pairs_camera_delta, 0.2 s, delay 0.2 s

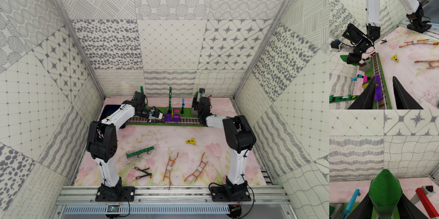R 241 -93 992, 4 -65 76, 100 2 -4, 44. L -3 57 820, 93 30 23, -27 95 -16, 35. Camera 878, 0 -64 -76

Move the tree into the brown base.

R: position x=-2 y=+4 z=-1 rotation rx=-0.9 ry=+0.2 rz=-0.4 grip=-44 | L: position x=+0 y=+0 z=+0 grip=+1
